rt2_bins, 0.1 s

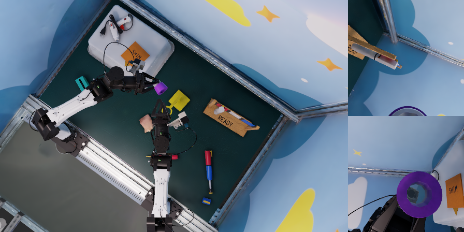R 390 -24 326, 79 61 -8, 1 -14 -99, 79. L 449 51 307, 59 -76 -27, 40 -1 92, 36. Camera 313 -144 1471, 6 4 -100, 58 -81 0

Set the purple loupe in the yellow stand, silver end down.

0 128 128 128 128 128 128 36 128 128 128 128 128 128 255
